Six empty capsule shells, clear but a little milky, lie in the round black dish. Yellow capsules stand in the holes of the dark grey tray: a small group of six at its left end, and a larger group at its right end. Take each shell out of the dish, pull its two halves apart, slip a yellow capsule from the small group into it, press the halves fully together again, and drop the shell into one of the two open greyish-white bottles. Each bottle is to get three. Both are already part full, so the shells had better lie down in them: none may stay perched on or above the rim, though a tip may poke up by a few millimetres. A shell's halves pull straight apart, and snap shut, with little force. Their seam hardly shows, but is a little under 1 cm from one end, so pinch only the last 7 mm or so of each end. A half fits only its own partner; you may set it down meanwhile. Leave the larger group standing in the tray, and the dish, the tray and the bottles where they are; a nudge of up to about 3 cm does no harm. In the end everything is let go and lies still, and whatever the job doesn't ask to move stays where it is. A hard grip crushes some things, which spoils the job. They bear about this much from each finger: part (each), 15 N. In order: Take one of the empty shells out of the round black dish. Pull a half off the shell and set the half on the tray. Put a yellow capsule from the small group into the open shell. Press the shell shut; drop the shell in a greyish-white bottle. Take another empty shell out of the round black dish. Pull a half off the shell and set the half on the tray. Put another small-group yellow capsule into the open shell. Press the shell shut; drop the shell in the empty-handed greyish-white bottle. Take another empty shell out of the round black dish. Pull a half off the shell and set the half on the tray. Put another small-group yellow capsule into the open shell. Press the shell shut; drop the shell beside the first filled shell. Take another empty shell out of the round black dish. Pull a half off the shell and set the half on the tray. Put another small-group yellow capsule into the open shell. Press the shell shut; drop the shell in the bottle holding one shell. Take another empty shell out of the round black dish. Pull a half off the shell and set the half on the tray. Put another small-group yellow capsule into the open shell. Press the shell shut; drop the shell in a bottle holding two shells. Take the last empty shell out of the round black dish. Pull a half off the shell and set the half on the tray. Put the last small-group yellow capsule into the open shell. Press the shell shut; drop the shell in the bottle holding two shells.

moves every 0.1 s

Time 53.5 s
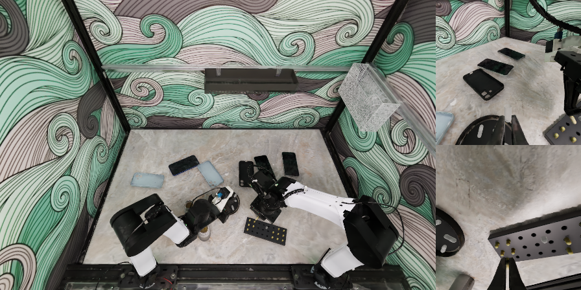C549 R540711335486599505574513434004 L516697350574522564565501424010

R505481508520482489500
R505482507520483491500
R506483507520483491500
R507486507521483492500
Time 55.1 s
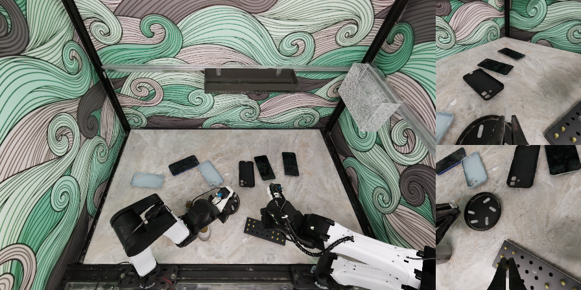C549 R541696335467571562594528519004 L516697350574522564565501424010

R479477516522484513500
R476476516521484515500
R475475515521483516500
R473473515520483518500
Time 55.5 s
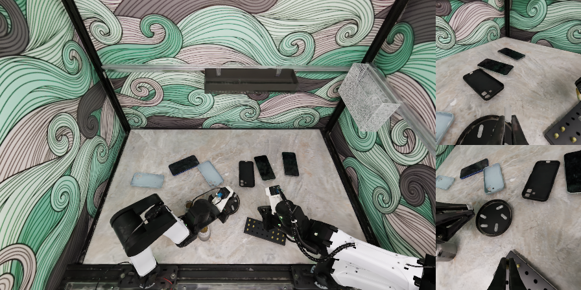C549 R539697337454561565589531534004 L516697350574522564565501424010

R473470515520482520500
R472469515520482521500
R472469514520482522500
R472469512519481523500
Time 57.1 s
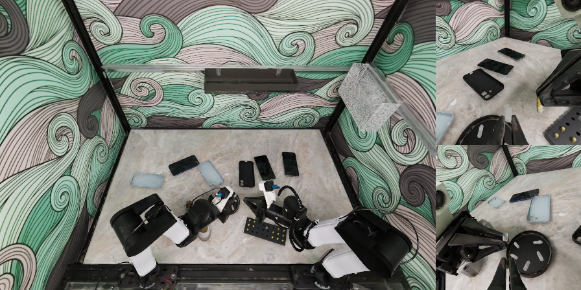C549 R526694345417520552556544570004 L516697350574522564565501424010

R494478508506499507500
R494478508506499507500
R495479507506499507500
R495480507505499507500
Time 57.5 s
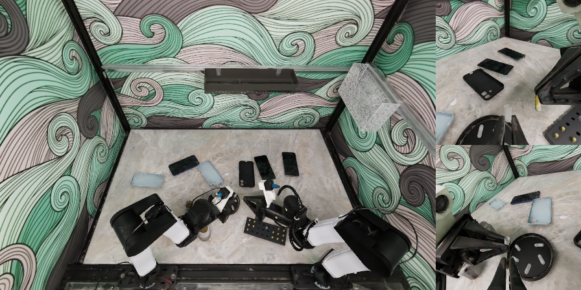C549 R525693346417518552554544571004 L516697350574522564565501424010

R496482506505500506500
R498487504504500504500
R499493502502500502500
R500497501
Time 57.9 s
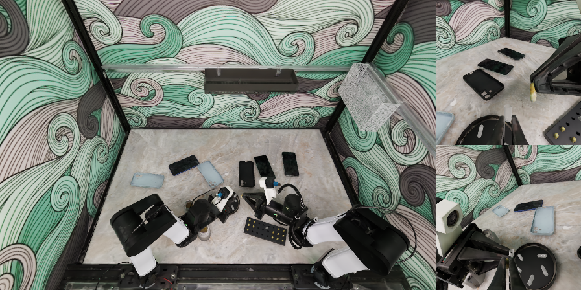C549 R524689347416512553552544573004 L516697350574522564565501424010

hold
hold
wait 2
R496502503
R493502506
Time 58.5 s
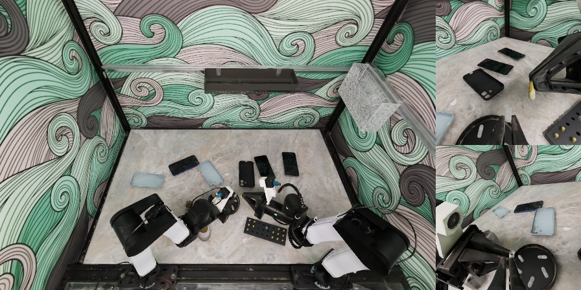C549 R524688348416512553552544573004 L516697350574522564565501424010

R491503507
R494504504
R494504504
R493504504
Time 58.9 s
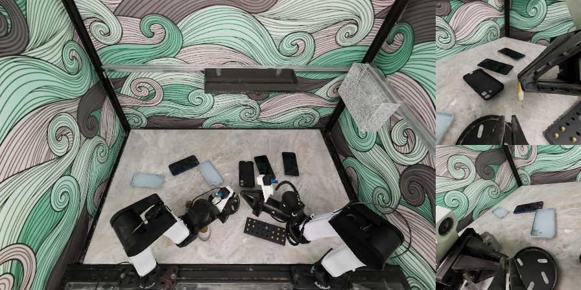C549 R522689350416512552552544573004 L516697350574522564565501424010

R492503505
R495502504
R496501503
R496501504
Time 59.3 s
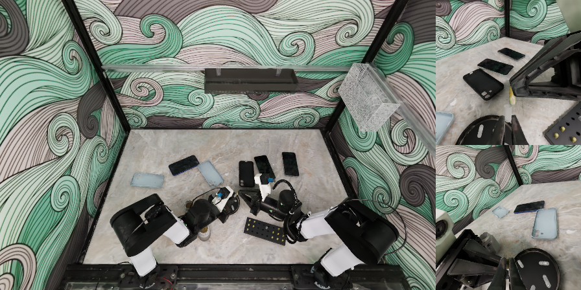C549 R520689351415513552551544573004 L516697350574522564565501424010

R496501503
R497500502
R498501501
hold
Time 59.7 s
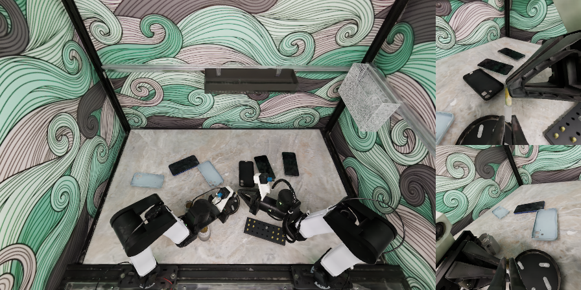C549 R519690351415513552552544573004 L516697350574522564565501424010

hold
hold
hold
hold
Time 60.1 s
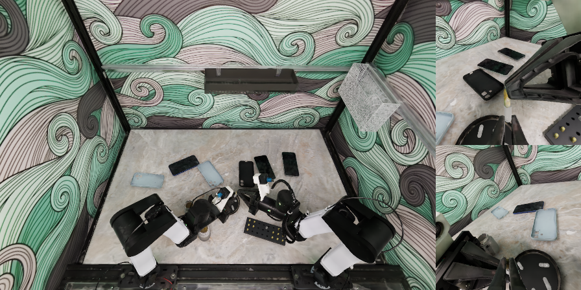C549 R519690352416513553552544573004 L516697350574522564565501424010

hold
hold
hold
L500500500497499497500
L500500501494498495500
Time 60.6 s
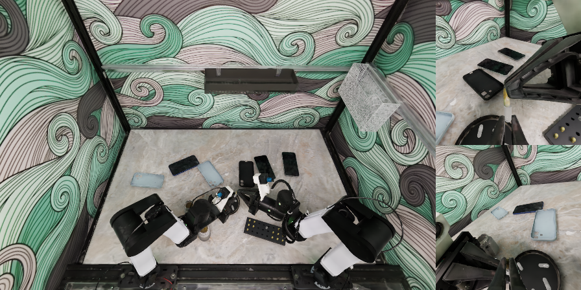C549 R519690352416513553553544573004 L516697350574522564565500424010

L501498501495498494500
L501495501498499495500
L502492501500499495500
L502489502502500495500
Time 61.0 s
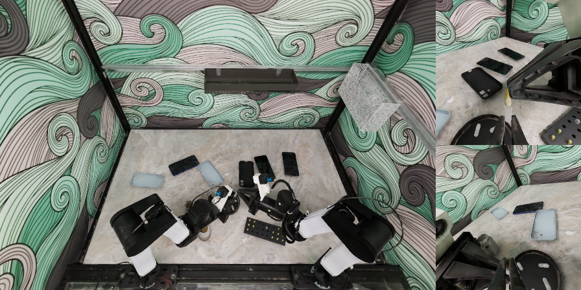C549 R519690352416513553553544573004 L516697350574522564566495425010

L502489502503500495500
L501490502503500496500
L502492501502500497500
L501495501
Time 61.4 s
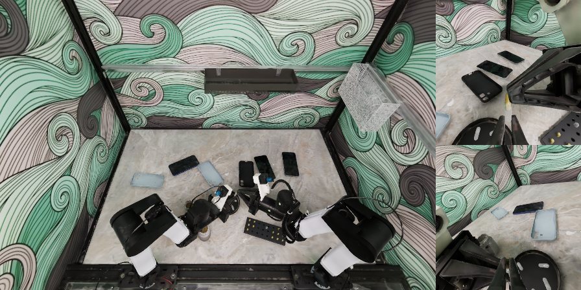C549 R519690352416513553553544573004 L516696350574519564566495425010

L501495501
L501495501
L501496501
L501496501
L501496501
L501497501
L501497501
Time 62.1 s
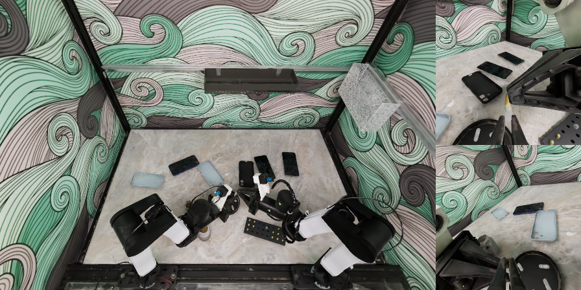C549 R519689352416512553552544573004 L516695350574518564566495425010

L501498501
L501498500
hold
R501502500
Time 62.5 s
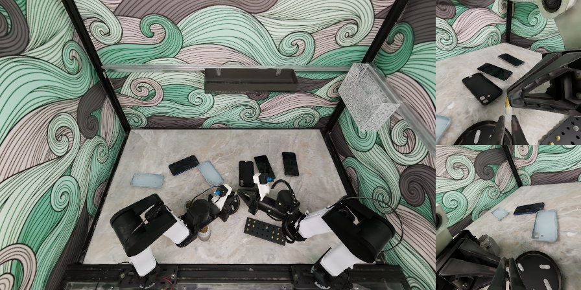C549 R519689352416512553552544573004 L516694350574517564566495425010

R501502500
hold
L501500500
L501499500501500499500
L501498501
L500497501
L500498501
hold
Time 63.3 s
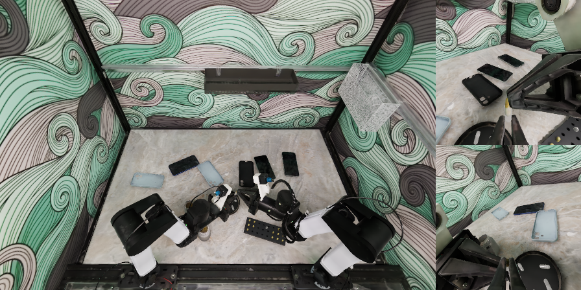C549 R519689352416512553552544573004 L516694350575516565566495425010

R500501499500500500524 L500498500
R500501499500500500524
R500501500500500500513
R501500500
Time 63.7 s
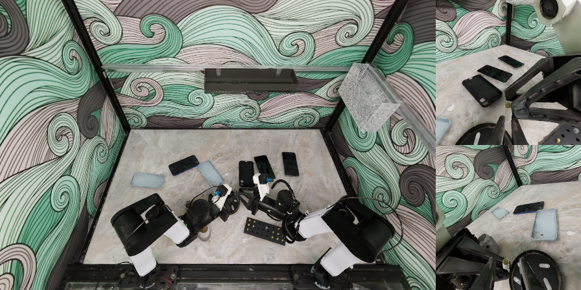C549 R519690352416513553552544573027 L516693350575515565566495425010

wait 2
R500495499501500501500 L499505500499500502500
R500491499502500502500 L499509500497500503500
R501484498504500503500 L499512499496500504500
R502476498506500505500 L499515498495500505500
R510475499505504500500 L498514498497500506500
R519480499502508494500 L498511498500500507500
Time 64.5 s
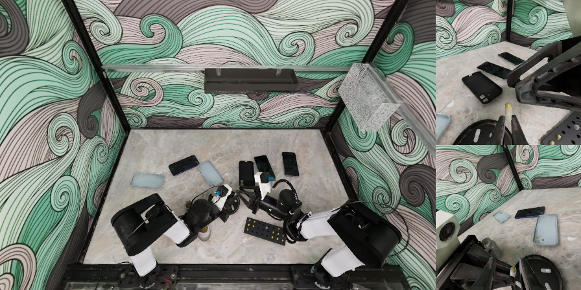C549 R520684351416509554552543574027 L516695350574519564566495425010

R524493495498512488500 L498509499502501507500
R526509491494514484500 L498507499503501508500
R526528488490516480500 L498506499502501506500
R525537486487517479500 L498506499501501505500
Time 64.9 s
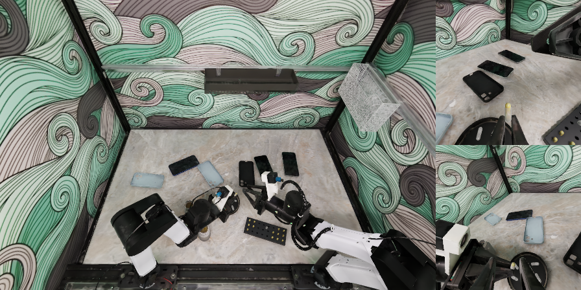C549 R526680348425517564564538566027 L516696350574520564566499425010

R526538486487518479500 L499504499501500504500
R528535487487519480500 L499504499500500503500
R529533487486519481500 L499504499
R529529488486520482500 L498503500
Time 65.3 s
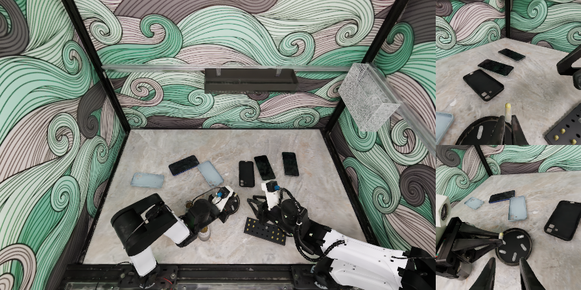C549 R530687343437534569577532555027 L516697350574521564565500424010

R528524489486521484500
R526518489487522486500
R527515489487522487500
R528515489487523488500
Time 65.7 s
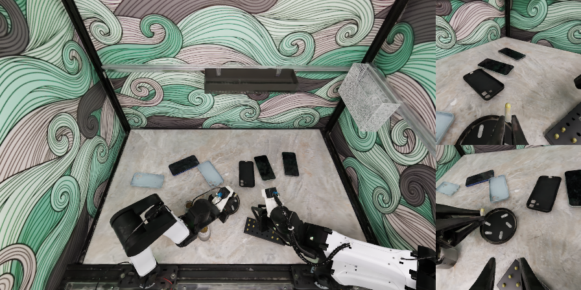C549 R536694337457555572590525535027 L516697350574522564565501424010

R528516489487524489500
R528519488486524489500
R528520488485524490500
R528518488485524491500
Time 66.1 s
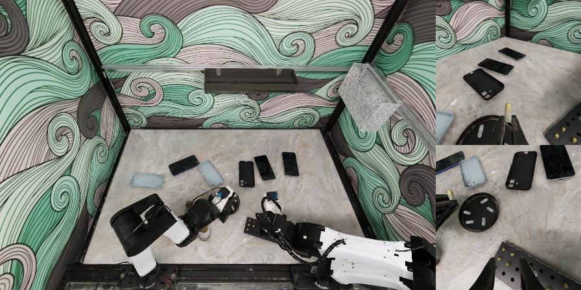C549 R540700333477569569597519514027 L516697350574522564565501424010

R526519489485523492500
R525520488485523493500
R522522490484523493500
R518523492484523494500
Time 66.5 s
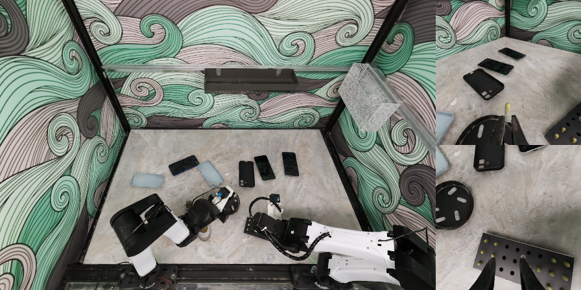C549 R545706330494579561599513494027 L516697350574522564565501424010

R512524494483522496500
R510525495482521498500
R508517495486516499500
R507514494491510499500
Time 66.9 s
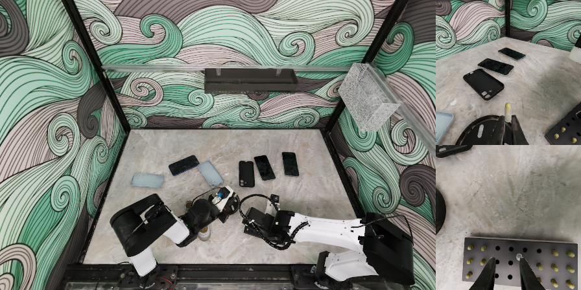C549 R546714330507588548596507472027 L516697350574522564565501424010

R506512494495505499500
R506513495497503499500
R508513495497503497500
R511514494496502495500
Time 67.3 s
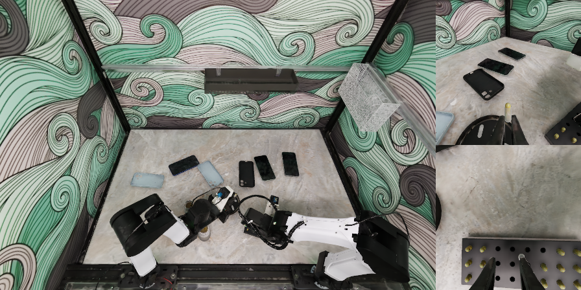C549 R545717330507589546595508469027 L516697350574522564565501424010

R512513494495502494500
R512512493495501493500
R513511493496501493500
R513509494496501494500
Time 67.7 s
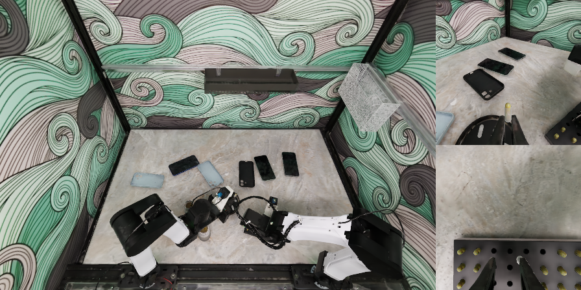C549 R546719329510589544595505469027 L516697350574522564565501424010

R513508494496501494500
R513508494496501494500
R512508494496501494500
R513508494496501494500
R513508494496501494500
R513508494496501494500
R513508494496501494500
R513508494496501494500
R512508494496501494500
R513508494496501494500
R513508494496501494500
R512508494496501494500
R513508494496501494500
R513508494496501494500
R511504494497501496500
R509500495498501498500
R507496496499501500500
R506492497500501501500
R507489497
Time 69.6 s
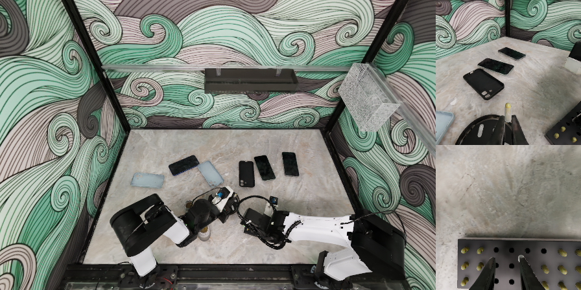C549 R545718329508589545595506469027 L516697350574522564565501424010

R509489497
R510498496498501497500
R510505496497501497500
R510506497497501497500
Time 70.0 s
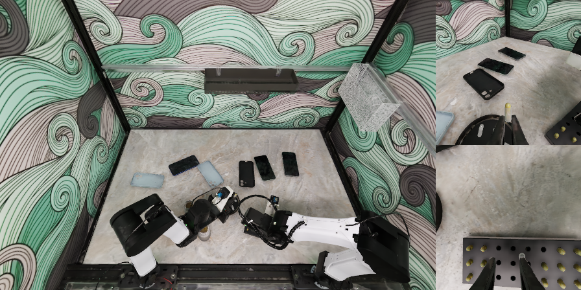C549 R545716330506589546595509469027 L516697350574522564565501424010

R511509496497501495500
R513512495496501493500
R513512494496501493500
R514511493496501493500
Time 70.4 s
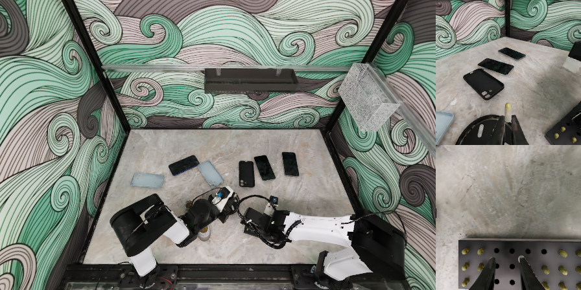C549 R546718330508589545595507469027 L516697350574522564565501424010

R514510493496500493500
R514511493496501493500
R514511493496501493500
R514509494496501494500
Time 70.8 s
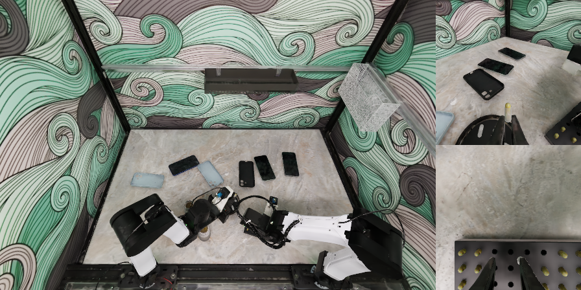C549 R546719330509589544595506469027 L516697350574522564565501424010

R514509494496501494500
R513509493496501494500
R513509493496500494500
R513508493496501494500
R514509493496501494500
R513509493496501494500
R514509493496501494500
R514509493496501494500
R513509493496501494500
R513509493496501494500
R513508494496500494500
R513508494496500494500
R512504494497500496500
R510500495498501497500
R508496496499501499500
R506492497500500501500
R507489497
R508488496
R509496496498500498500
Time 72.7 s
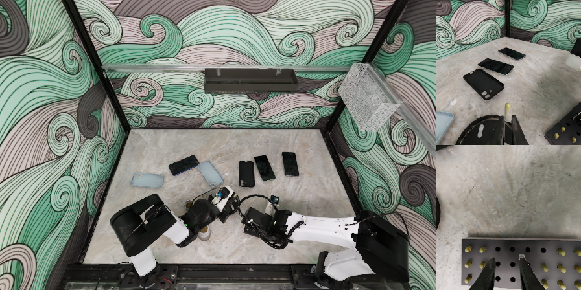C549 R546717330507589545595509469027 L516697350574522564565501424010

R509504496498500497500
R508505497498500497500
R509508496497500495500
R509509496497500495500
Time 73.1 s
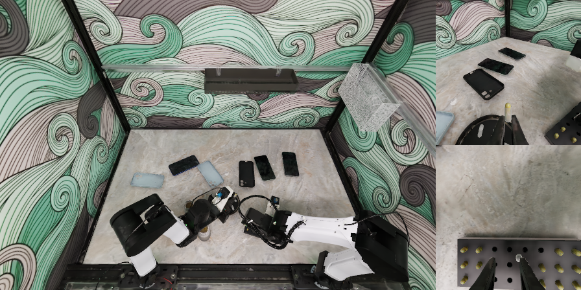C549 R546718329508589544595507469027 L516697350574522564565501424010

R508507496497500495500
R508507496497500495500
R509507496497500495500
R509507496497500495500
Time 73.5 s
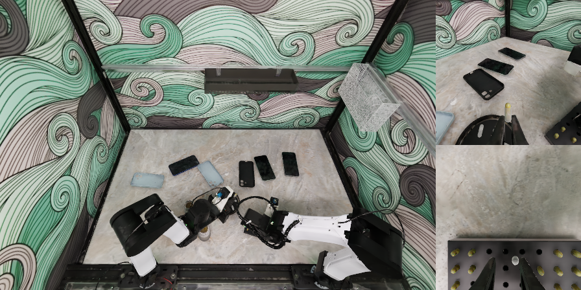C549 R547720329511590543595503468027 L516697350574522564565501424010

R508506496497500495500
R508504497498500496500
R507502497498500497500
R506501498
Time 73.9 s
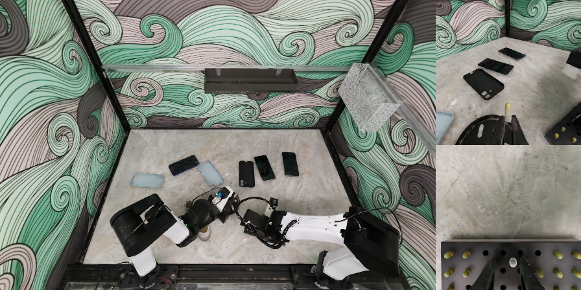C549 R548721329513590542595501468027 L516697350574522564565501424010

R506501497
R506501497
R506501497
R506500498
R505500498
R503500498
R502500499
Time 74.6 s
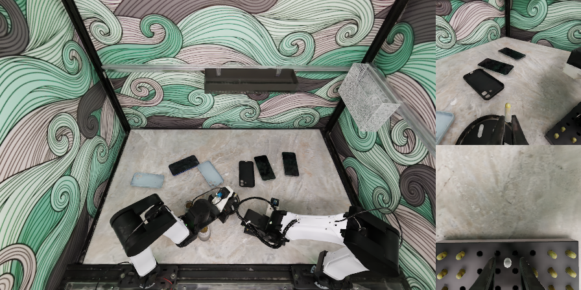C549 R549721328515590541595499468027 L516697350574522564565501424010

hold
hold
hold
R499499500500500500481
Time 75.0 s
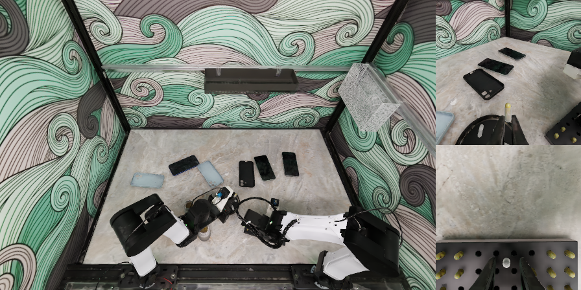C549 R549722328515590541595499468027 L516697350574522564565501424010

R499499500501500500481
R499499500501500501491
hold
hold
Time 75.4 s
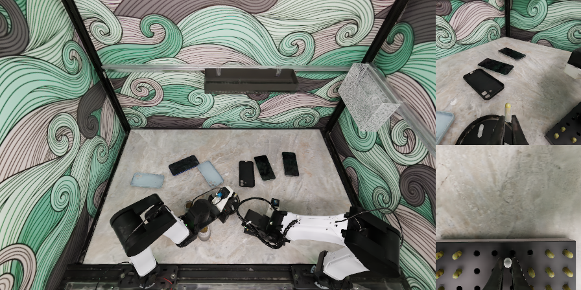C549 R550721328515590540595499468010 L516697350574522564565501424010

R498499501
R496495502501500502500
R495491503502500504500
R493487504503500506500
R492485504504500506500
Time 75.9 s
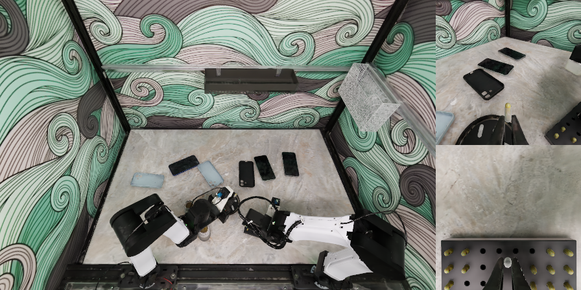C549 R549719328511590543595503468010 L516697350574522564565501424010

R490480503504493506500
R488475502504485506500
R486470501504479506500
R486470500503476505500
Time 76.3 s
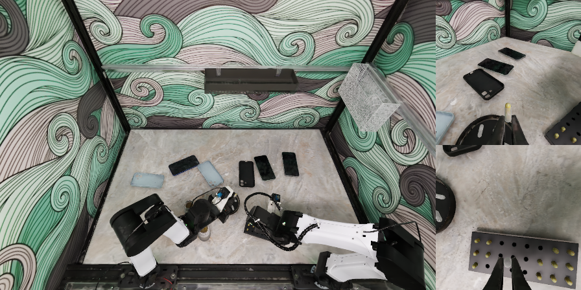C549 R545710329497588548597513481010 L516697350574522564565501424010

R486473500502474504500
R486475502501474503500
R483475506501473504500
R479473510501472506500
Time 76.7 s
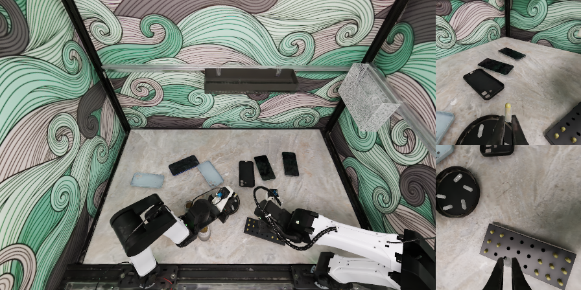C549 R543704330484587547599517503010 L516697350574522564565501424010

R474470515502471508500
R469468518503470510500
R466468521503469512500
R464468523503469513500
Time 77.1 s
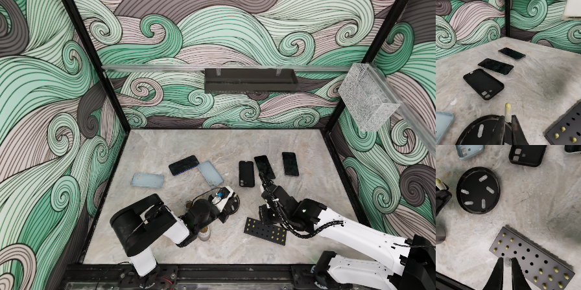C549 R540698335469587540594522525010 L516697350574522564565501424010

R464470525502469513500
R463471525502468513500
R463472525502468514500
R464472525502468514500
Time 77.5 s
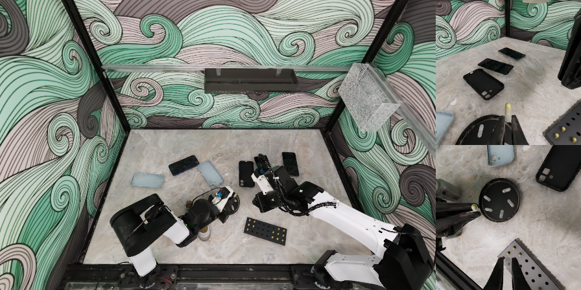C549 R534693343454584528584530546010 L516697350574522564565501424010

R464474524501468514500
R466476521500470513500
R473481512500476511500
R475487506499478511500
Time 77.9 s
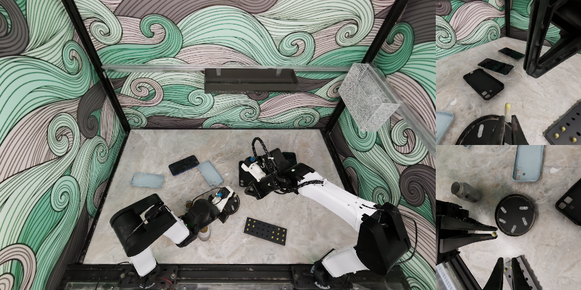C549 R527689350443581515568537563010 L516697350574522564565501424010

R477491503499480510500
R477493506499481509500
R480493505499485508500
R483494502500489508500
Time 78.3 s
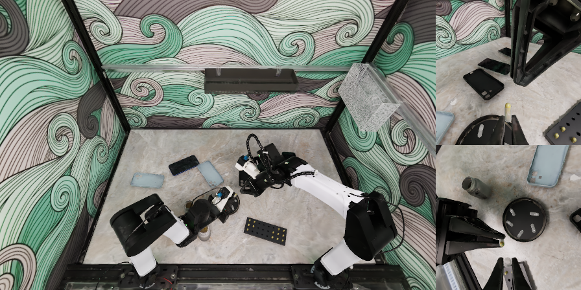C549 R523690352439579505558540571010 L516697350574522564565501424010

R486495500500493507500
R486497500500495506500
R486500500500496506500
R486501500500496506500
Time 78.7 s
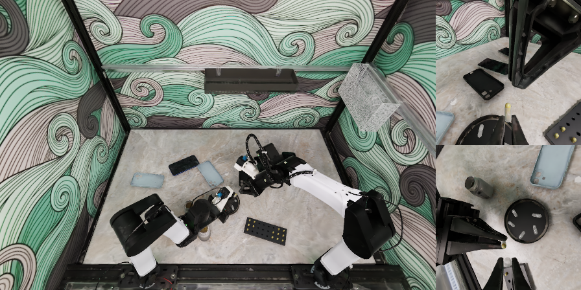C549 R522690352438578503556541572010 L516697350574522564565501424010

R486501500500497506500
R487501499500497505500
R488501499499497505500
R489500500499497505500
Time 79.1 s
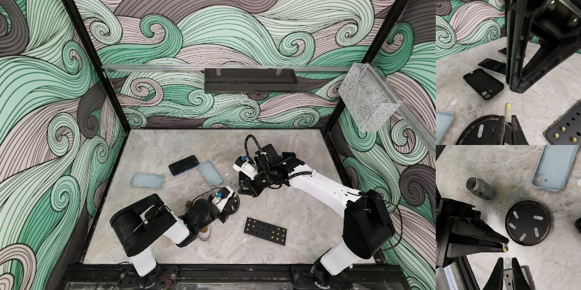C549 R521690351437578504555541573010 L516697350574522564565501424010

R490500500499498505500
R491500500499498505500
R491500500499498505500
R492500500499498504500
